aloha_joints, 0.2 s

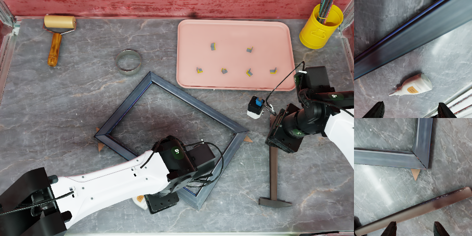R joints 5 87 63 -57 -13 -54, 286 -244 106, 13 22 -97, 86 -50 0, 36. L joints -61 106 75 -71 -7 6, 151 65 69, 1 23 -97, -92 -37 -10, 56. Camera 15 13 836, 40 -1 -92, 0 -100 1
[-1.070, 1.842, 1.313, -1.239, -0.117, 0.097, 0.64, 0.081, 1.521, 1.101, -0.997, -0.225, -0.941, 0.41]

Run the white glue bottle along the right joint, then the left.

[-1.117, 1.802, 1.266, -1.243, -0.174, 0.389, 0.65, 0.081, 1.521, 1.101, -0.997, -0.225, -0.941, 0.41]
